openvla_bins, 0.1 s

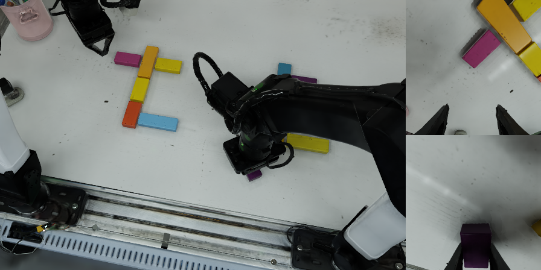R 96 62 749, 3 45 89, 91 -38 16, 28. L -230 -203 797, -1 44 90, 54 76 -37, 54. Camera 720, 0 -43 -90

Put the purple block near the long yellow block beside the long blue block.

128 120 125 129 122 117 47 128 128 128 128 128 128 151
